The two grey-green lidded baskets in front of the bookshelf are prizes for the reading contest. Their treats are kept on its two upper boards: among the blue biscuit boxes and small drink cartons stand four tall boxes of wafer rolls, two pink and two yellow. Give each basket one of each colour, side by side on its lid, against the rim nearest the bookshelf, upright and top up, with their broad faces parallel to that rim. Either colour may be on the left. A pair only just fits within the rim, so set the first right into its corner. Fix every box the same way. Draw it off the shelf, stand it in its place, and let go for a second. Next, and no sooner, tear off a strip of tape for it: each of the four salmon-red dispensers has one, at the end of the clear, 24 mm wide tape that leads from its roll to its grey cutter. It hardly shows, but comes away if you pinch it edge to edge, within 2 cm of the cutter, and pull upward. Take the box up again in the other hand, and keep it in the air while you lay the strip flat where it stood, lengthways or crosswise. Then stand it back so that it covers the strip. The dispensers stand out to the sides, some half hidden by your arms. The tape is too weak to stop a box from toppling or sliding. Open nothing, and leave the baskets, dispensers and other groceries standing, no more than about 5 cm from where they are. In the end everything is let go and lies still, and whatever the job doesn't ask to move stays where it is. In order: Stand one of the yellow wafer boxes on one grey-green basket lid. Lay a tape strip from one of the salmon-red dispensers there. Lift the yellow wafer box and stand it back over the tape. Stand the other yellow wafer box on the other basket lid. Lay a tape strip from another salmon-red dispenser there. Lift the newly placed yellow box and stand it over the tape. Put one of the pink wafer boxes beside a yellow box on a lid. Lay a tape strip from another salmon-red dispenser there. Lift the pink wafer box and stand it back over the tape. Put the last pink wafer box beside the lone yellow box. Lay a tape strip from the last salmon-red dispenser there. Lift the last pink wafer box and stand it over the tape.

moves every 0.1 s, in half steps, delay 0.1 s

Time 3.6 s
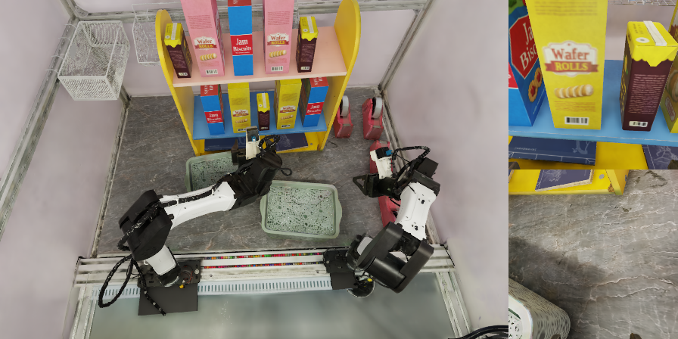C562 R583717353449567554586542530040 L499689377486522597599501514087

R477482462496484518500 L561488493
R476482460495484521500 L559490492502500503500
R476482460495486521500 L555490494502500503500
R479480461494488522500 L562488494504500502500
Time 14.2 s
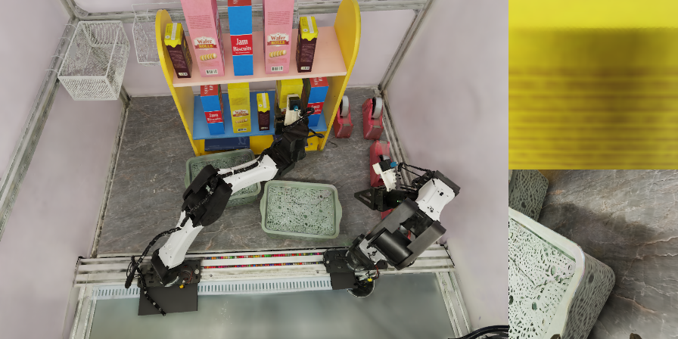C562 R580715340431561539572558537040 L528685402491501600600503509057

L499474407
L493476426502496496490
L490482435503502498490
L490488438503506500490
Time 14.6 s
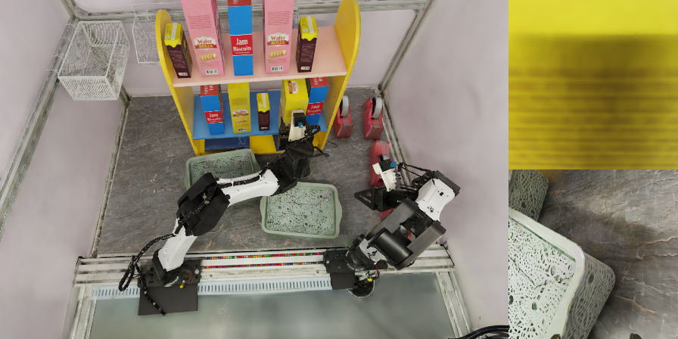C562 R580715340431561539572558537040 L530682390493500600600501507057

L500494428503514500504
L517490421504520499500
L517488438504518499490
L525492457504522499490
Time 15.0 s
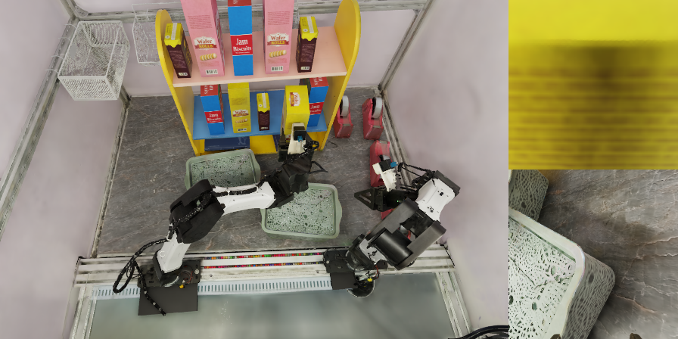C562 R580715340431561539572558537040 L531683378500500600600501500057

L532498472504530502490
L541504482504542502504
L549506486504550502500
L554502486503556500490
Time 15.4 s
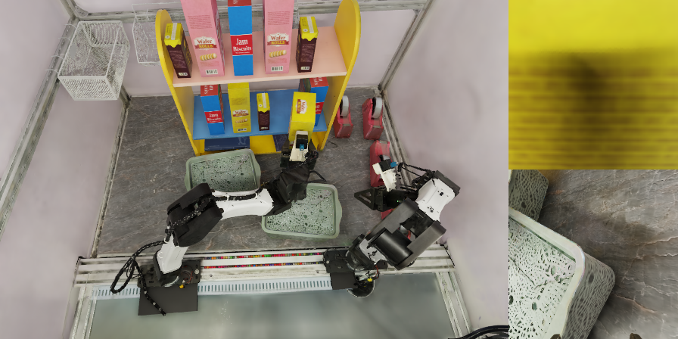C562 R580715340431561539572558537040 L536685375515499599599501485057

L551500485503560500490
L543498481502560499490
L535496480500560497504
L529494472500560497500
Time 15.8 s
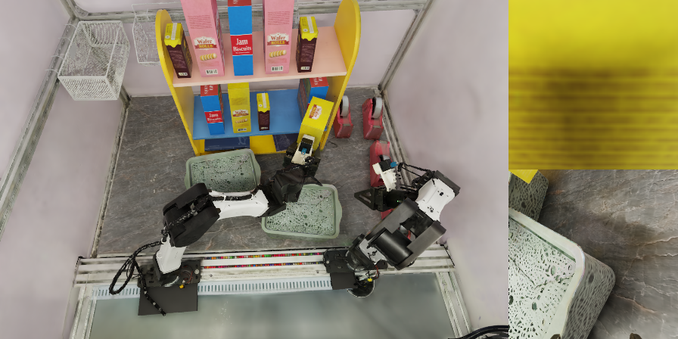C562 R580715340431561539572558537040 L544687371545500590589503455057

L526492464500562497490
L522492459500562497490
L519492454500564497504
L518492450500564497500
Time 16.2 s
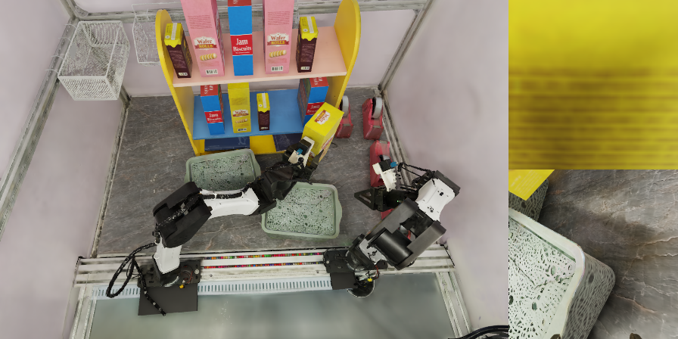C562 R580715340431561539572558537040 L546688367565501576576503435057

L516492447500564497490
L514492441501564494490
L510494439501564494504
L505494435501562494500
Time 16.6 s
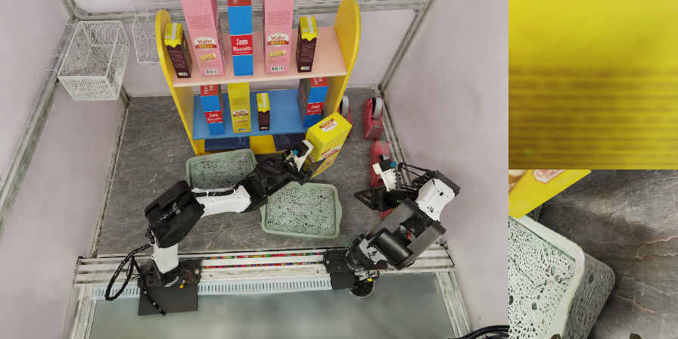C562 R580715340431561539572558537040 L548689360584502555555501416057

L502492434502562496490
L498490430504562495490
L493490426504564495504
L487492428502558496500
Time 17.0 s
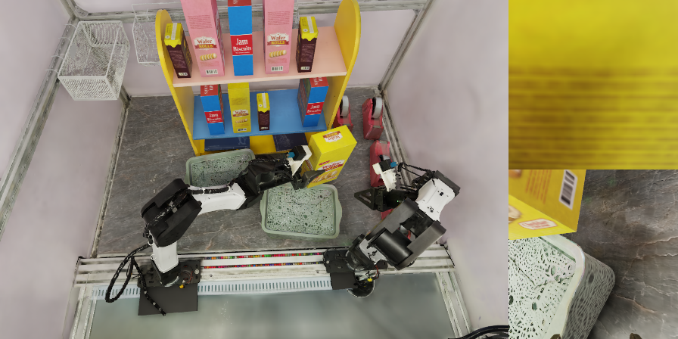C562 R580715340431561539572558537040 L549690352596502529529501404057

L483492433502550496490
L482490444502542496490
L483488453502534496504
L485490469503524498500
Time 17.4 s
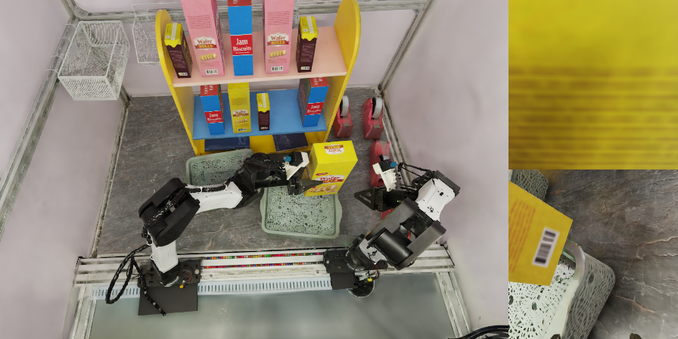C562 R580715340431561539572558537040 L548690343600501509509500400057

L484492475502518499490
L482494479502516499490
L480498480502516499504
L480500480502516499500
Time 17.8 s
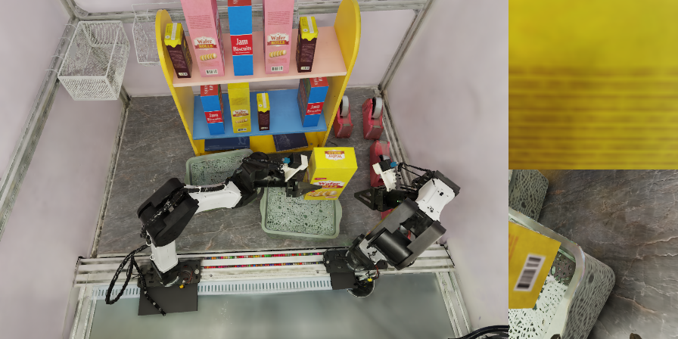C562 R580715340431561539572558537040 L547690340600500500500501400057

L482500479502516499490
L483498483502512499490
L486496491502508499504
L486494495
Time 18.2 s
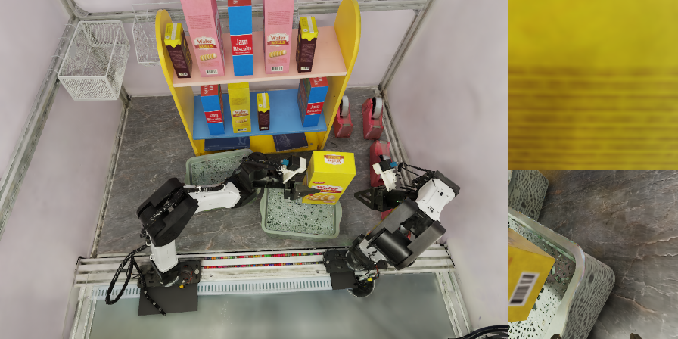C562 R580715340431561539572558537040 L546690337600501495495500400057

L487494499
L487494499502502499490
L487494499
L488494501502502499504
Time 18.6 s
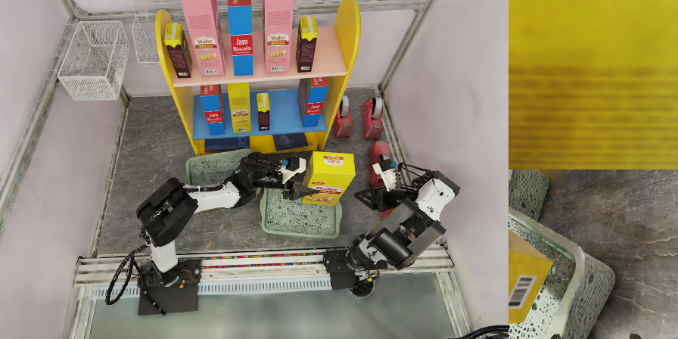C562 R580715340431561539572558537040 L546690337600500494494500400057

L494496499
hold
L499502498500500500490
hold
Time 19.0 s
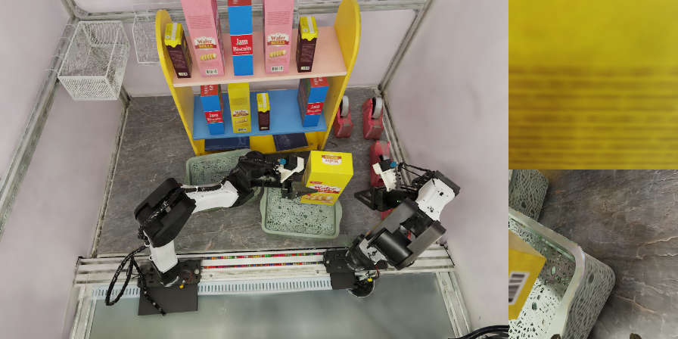C562 R580715340431561539572558537040 L545689337600500493493501400057

L500502500500500500504
hold
hold
R510498503494502495500 L500510497499500496490
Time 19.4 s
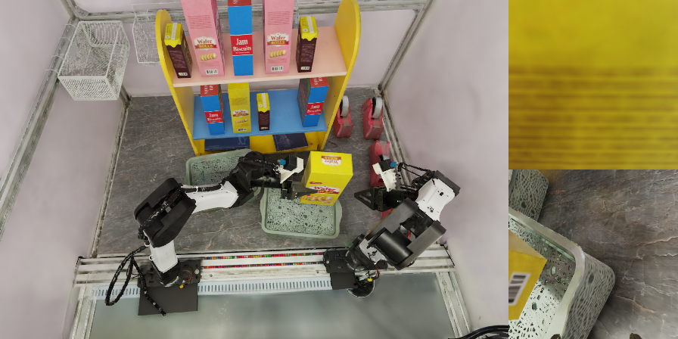C562 R580715340431561539572558537040 L545690337600500493493501400057

R520498503490502490500 L498524494499500491490
R539496506482506479500 L501540494500500493504
R555496507476506470500 L506556498
R566498509470508465500 L513560501496500501490
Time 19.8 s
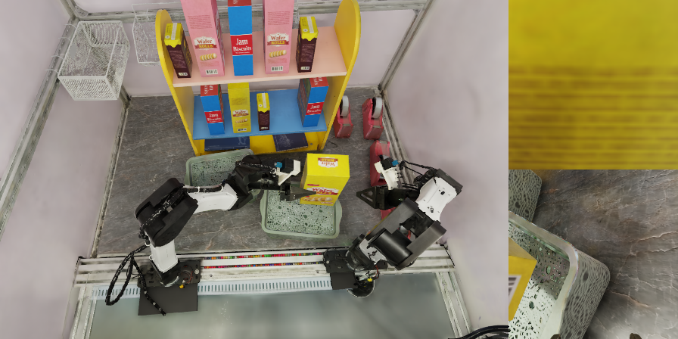C562 R583714341436567537576556532040 L544691336600495493494504400057

R569502507466508463500 L513558501
R572504507462510461500 L511542502
R574506506461512459500 L508534501
R578504505462514458500 L508530501495498504490
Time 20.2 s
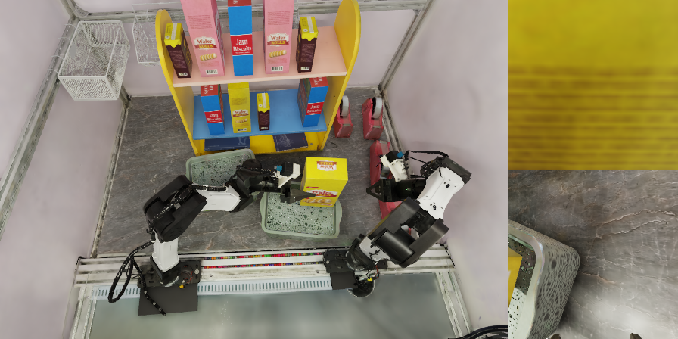C562 R592714343449581528586546522040 L544694337600494494494504400057

R581504506464514457500 L508532501494498505490
R581504506464514457500 L508536501492500506490
R582502507463514455500 L507536500493500507504
R582500507464514454500 L507534500493500507500
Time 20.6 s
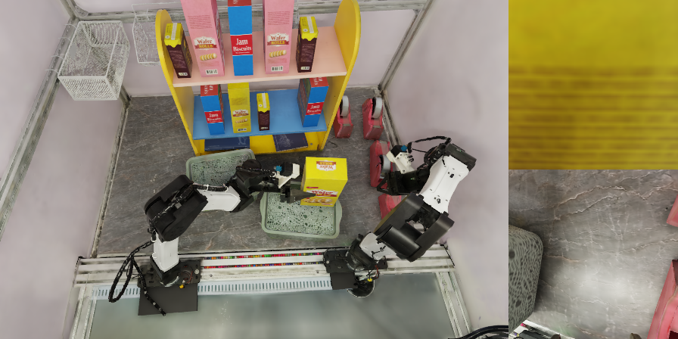C562 R602714344465593515594534511040 L544696337600494494494503400057

R579498507465514456500 L505520496495500504490
R563500501474512464500 L503510498
R557498500476510468500 L504504502
R552498500479508471500 L505496506500498500504
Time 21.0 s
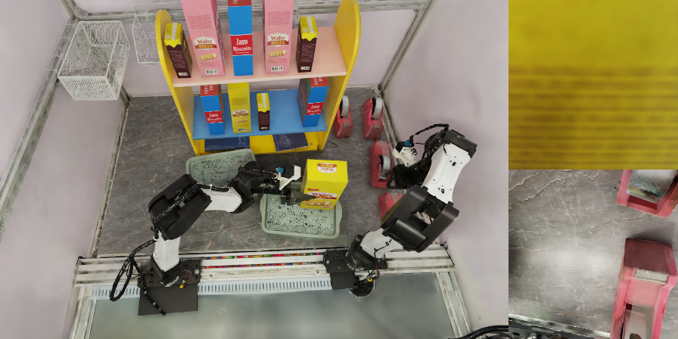C562 R610714344482598502598518502040 L545699336600496493493501400057

R550496504482508471500 L506494508
R544496503484506475500 L507492510500498500490
R536496501488506479500 L507492510
R535494504489504481500 L509492513
